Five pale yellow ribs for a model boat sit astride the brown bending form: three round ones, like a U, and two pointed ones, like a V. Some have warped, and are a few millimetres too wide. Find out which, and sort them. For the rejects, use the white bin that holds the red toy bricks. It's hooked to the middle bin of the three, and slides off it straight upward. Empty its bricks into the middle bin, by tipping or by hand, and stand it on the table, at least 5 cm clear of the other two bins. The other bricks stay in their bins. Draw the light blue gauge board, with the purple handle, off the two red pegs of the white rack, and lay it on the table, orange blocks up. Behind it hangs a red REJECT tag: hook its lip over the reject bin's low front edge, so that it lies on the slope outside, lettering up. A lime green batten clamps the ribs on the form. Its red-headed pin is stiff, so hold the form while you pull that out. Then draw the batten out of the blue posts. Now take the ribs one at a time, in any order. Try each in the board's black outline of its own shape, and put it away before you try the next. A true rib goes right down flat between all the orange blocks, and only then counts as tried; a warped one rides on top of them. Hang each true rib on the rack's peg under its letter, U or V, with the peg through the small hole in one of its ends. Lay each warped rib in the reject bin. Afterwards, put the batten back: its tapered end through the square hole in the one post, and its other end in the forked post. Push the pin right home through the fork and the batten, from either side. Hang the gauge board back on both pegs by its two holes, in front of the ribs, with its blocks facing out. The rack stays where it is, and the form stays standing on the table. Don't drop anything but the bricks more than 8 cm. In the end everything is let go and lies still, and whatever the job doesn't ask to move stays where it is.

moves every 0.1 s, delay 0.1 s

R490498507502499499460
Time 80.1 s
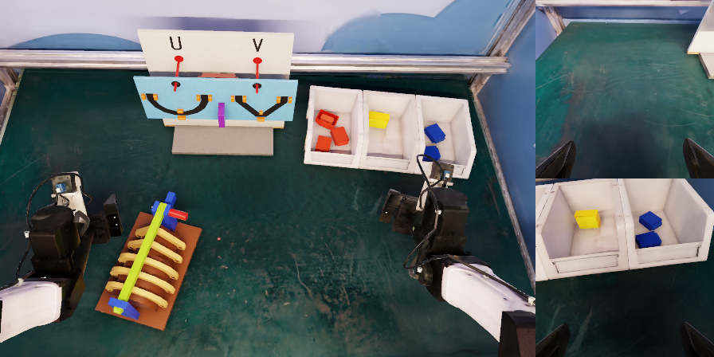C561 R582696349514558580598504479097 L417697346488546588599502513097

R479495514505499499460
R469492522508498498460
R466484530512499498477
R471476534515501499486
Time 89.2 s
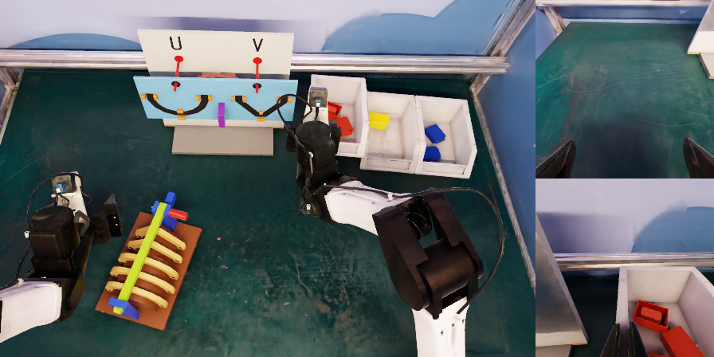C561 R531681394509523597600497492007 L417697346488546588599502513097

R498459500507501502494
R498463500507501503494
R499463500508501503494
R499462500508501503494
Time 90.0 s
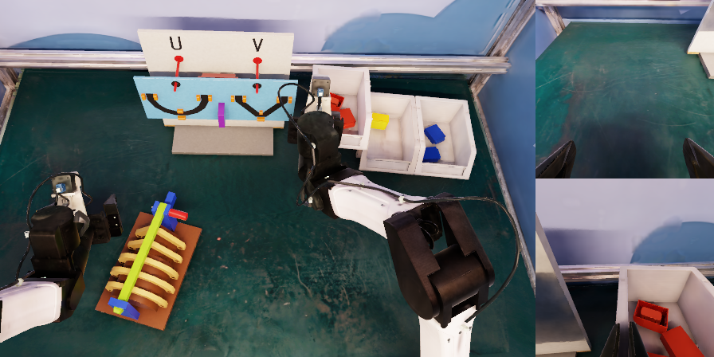C561 R531673394509520598600498491007 L417697346488546588599502513097

R500497500
R499503500
R498503500
R498504500
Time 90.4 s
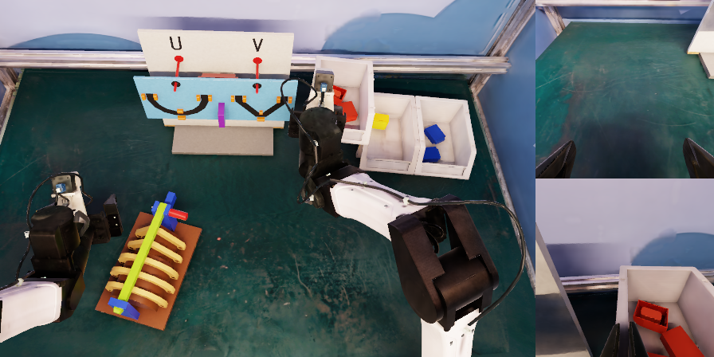C561 R531669394510517598599500490007 L417697346488546588599502513097

R499505500
R499506500
R499507500
R500507500
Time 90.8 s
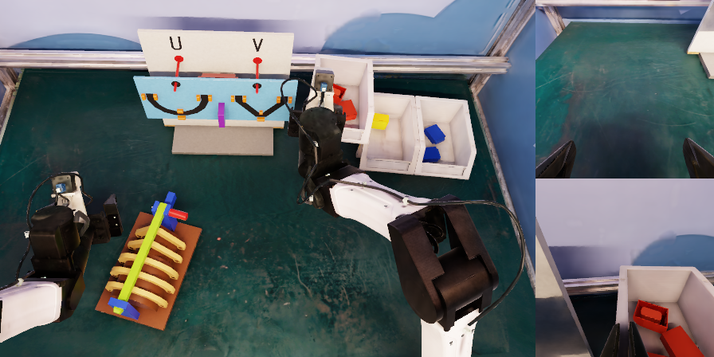C561 R531668394510516598600500490007 L417697346488546588599502513097

R500508500
R500507500
R500507500
R500507500
R500507500
R500507500
R500507500
R500506500
R500504499
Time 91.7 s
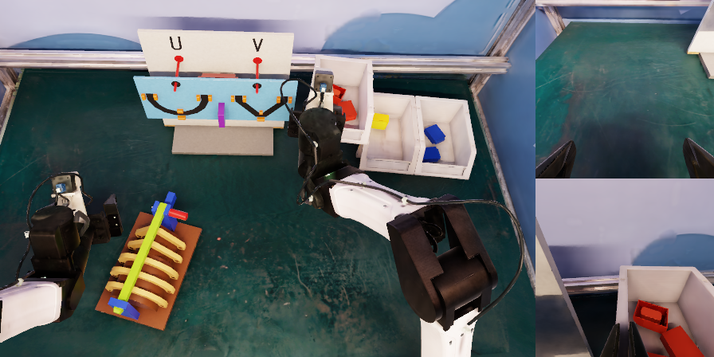C561 R531669394510516598600500490007 L417697346488546588599502513097

R500502499
hold
hold
hold
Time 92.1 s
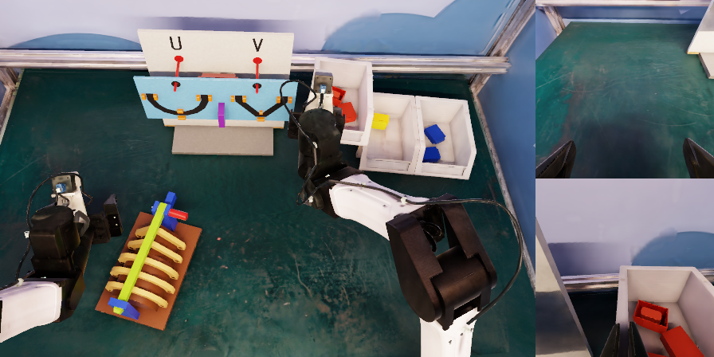C561 R531670394510517598600500490007 L417697346488546588599502513097

R503495501500500504494
R506492501500500509494
R509485502501499517494
R511478501502499523494
R516471501503499527494
R517463499504500529494
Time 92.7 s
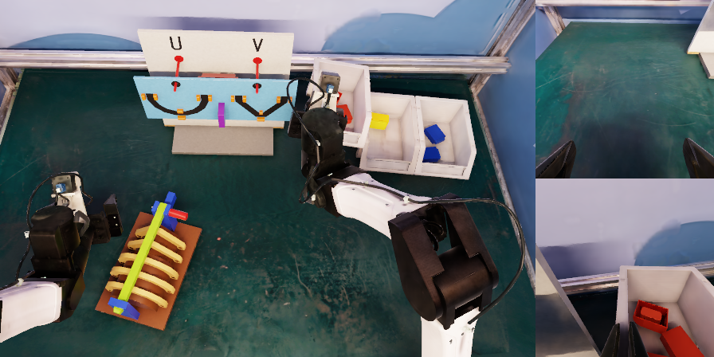C561 R531671395506519598599512491007 L417697346488546588599502513097

R517459498505499530494
R517460496505499531494
R518466495505499531494
R519471494504499531494
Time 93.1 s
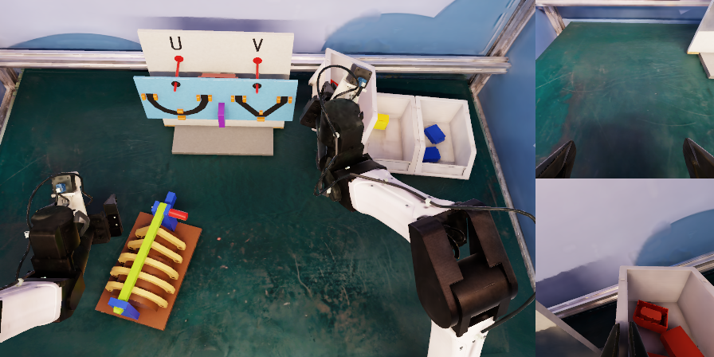C561 R537664395503517598592538491007 L417697346488546588599502513097

R519473494504499531494
R519471494505499532494
R520469495507501532494
R522469496508502532494
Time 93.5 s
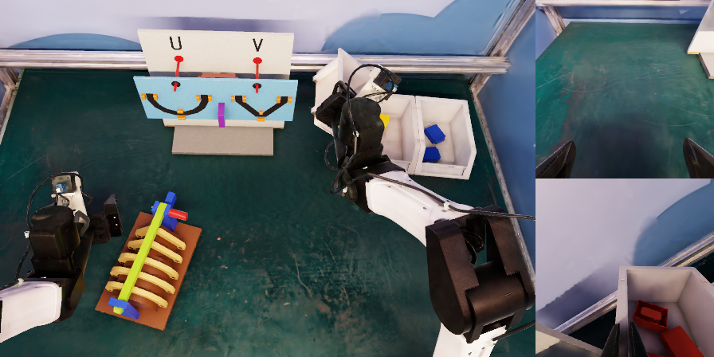C561 R543663394500518598579561489007 L417697346488546588599502513097

R523470497510503532494
R525470497511504532494
R525469497512505532494
R526469496512506531494
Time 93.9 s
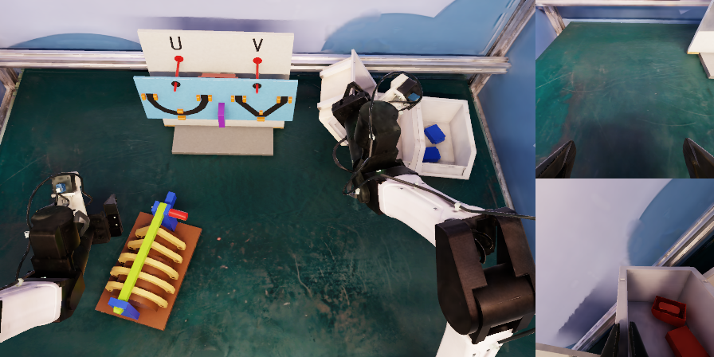C561 R549663394499516599559580488007 L417697346488546588599502513097

R527472496513508530494
R528476495514510529494
R529479495514512528494
R531483495515514527494
